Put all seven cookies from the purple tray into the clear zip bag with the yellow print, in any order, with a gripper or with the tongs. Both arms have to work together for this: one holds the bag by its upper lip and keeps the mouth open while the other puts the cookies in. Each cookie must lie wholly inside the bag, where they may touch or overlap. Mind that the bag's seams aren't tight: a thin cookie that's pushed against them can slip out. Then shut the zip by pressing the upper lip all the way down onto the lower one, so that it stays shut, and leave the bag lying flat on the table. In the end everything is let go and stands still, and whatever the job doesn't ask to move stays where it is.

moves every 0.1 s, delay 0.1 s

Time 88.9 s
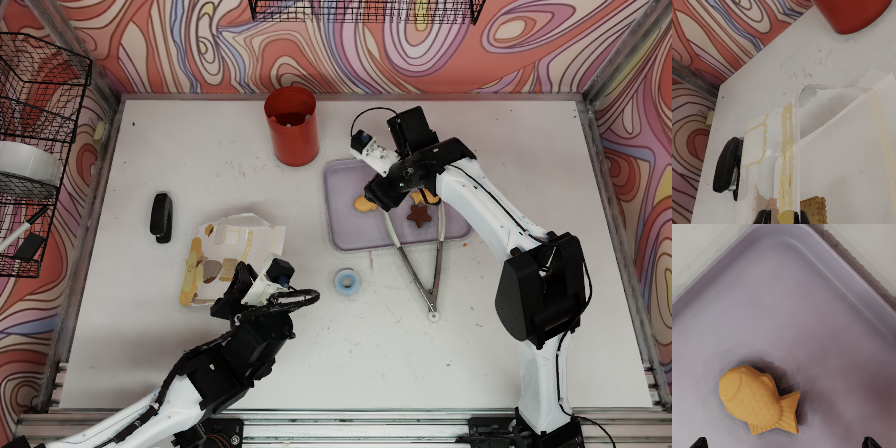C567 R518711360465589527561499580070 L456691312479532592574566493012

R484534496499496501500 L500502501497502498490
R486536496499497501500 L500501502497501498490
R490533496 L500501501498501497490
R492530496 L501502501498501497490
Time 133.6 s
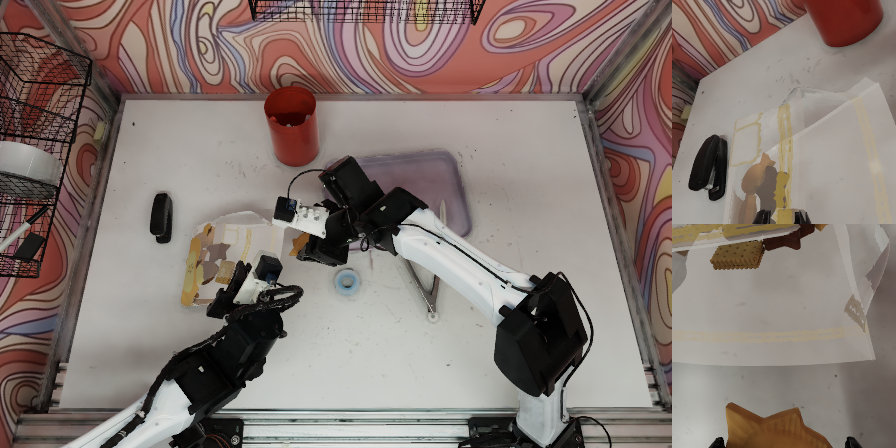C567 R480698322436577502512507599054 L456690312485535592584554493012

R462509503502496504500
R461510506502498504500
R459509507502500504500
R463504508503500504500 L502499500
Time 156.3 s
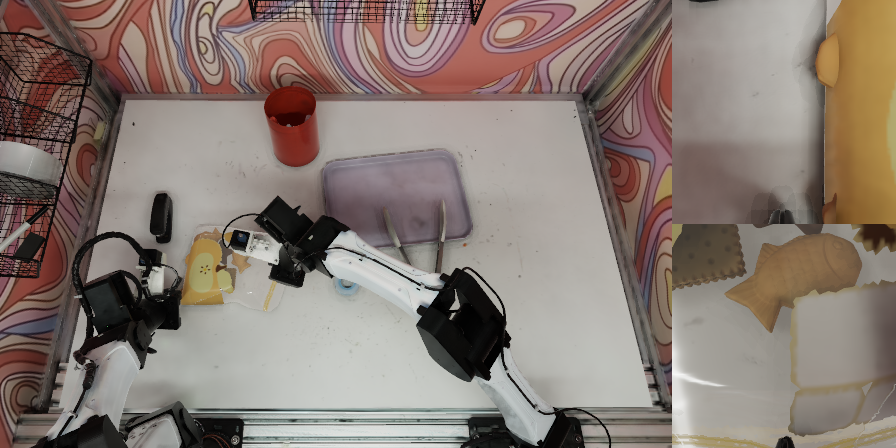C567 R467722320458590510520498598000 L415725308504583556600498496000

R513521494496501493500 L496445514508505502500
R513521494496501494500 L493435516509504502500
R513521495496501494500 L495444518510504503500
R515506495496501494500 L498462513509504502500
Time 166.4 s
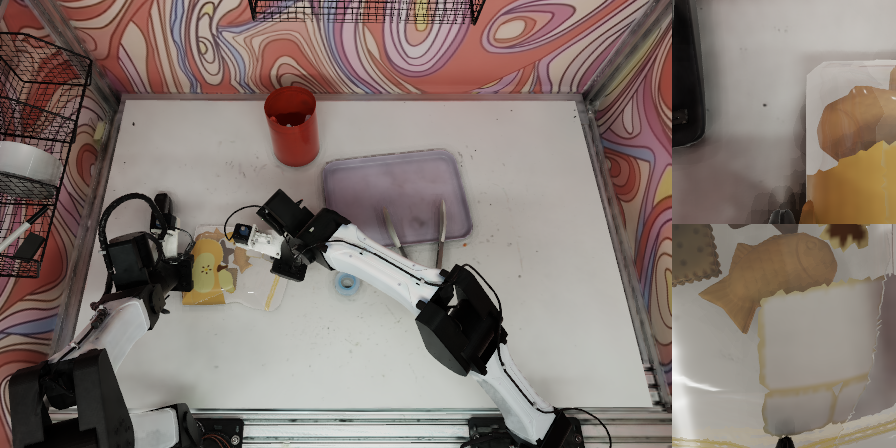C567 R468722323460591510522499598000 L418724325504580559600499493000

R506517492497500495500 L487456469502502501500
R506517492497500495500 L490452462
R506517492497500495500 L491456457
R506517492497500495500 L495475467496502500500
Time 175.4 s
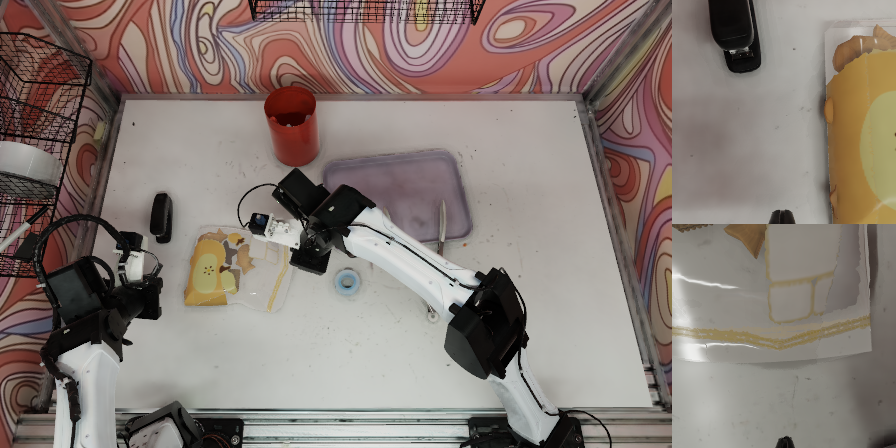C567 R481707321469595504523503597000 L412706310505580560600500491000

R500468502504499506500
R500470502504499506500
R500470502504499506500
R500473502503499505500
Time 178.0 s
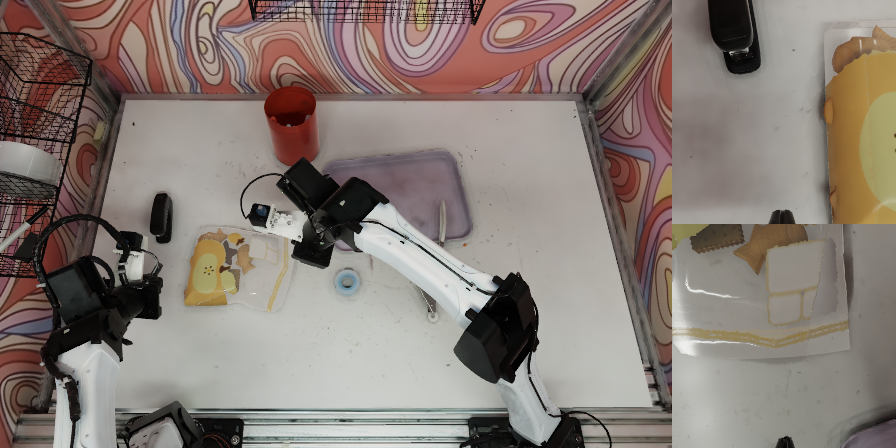C567 R481699322464593507522501598000 L412706310505580560600500491000

R500500499500500500540 L500500500500500500540
R500500500500500500540 L500500500500500500540
R500500500500500500540 L500500500500500500540
R501500500500500500540 L500500500500500500540
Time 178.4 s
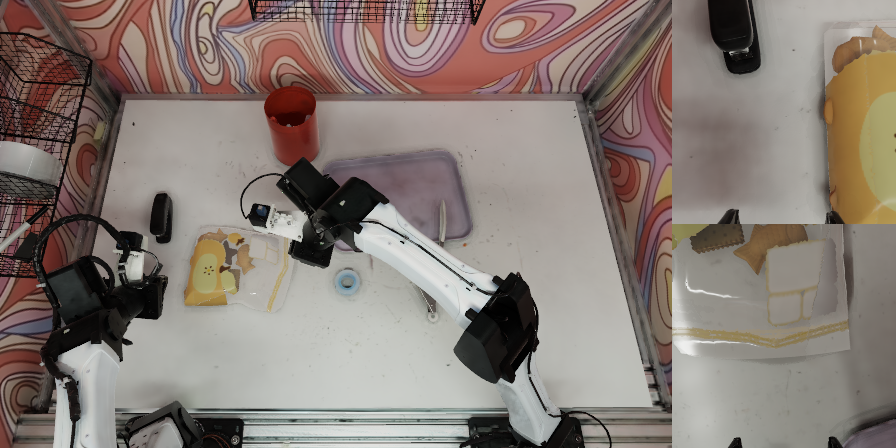C567 R481699322464593507522501598044 L412706310505580560600500491043

R500500499500500500540 L500500500500500500540
R500500500500500500525 L500500500500500500526
R500500500500500500510 L500500500500500500510
hold
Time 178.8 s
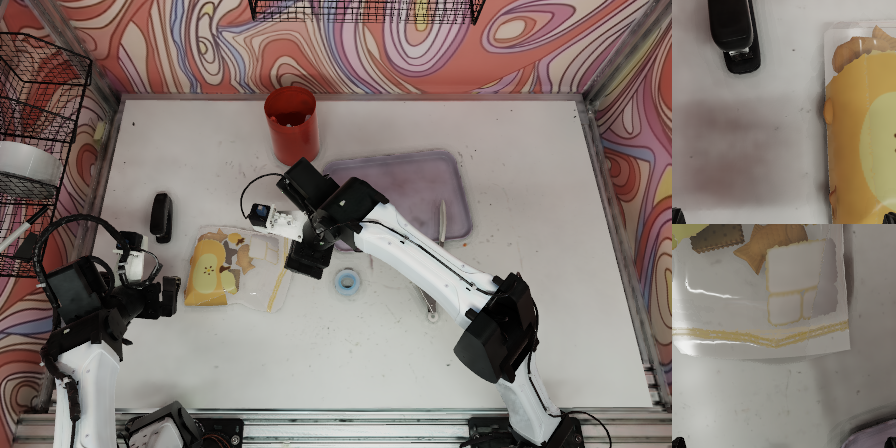C567 R481699322464593507522501598091 L412706310505580560600500491091

hold
hold
hold
hold
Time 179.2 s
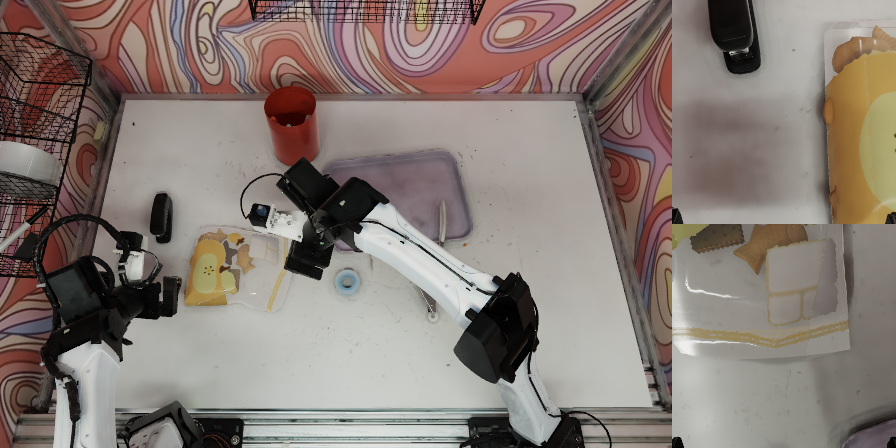C567 R481699322464593507522501598092 L412706310505580560600500491092

hold
hold
hold
hold
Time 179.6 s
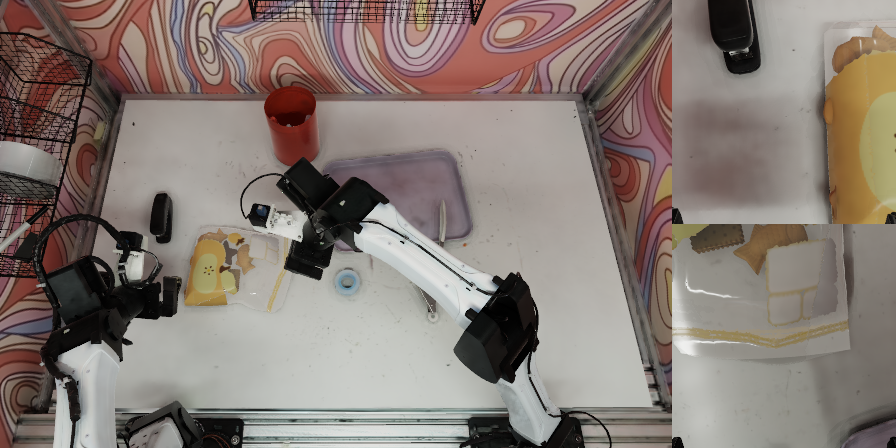C567 R481699322464593507522501598092 L412706310505580560600500491092

hold
hold
hold
hold
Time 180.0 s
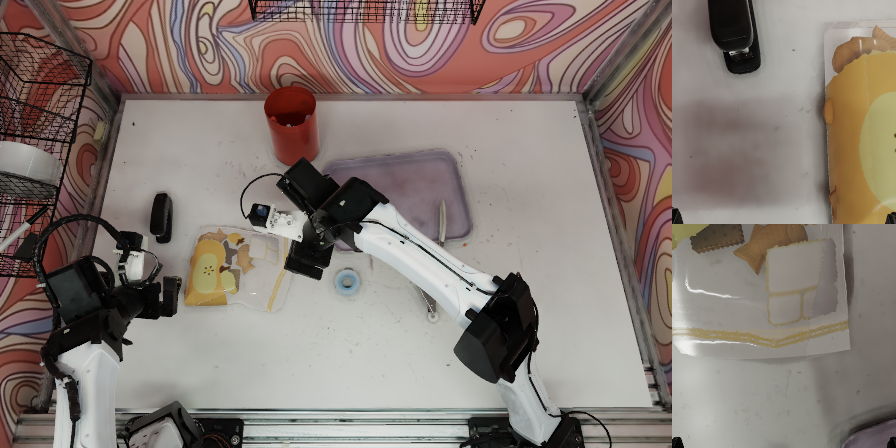C567 R481699322464593507522501598092 L412706310505580560600500491092

done
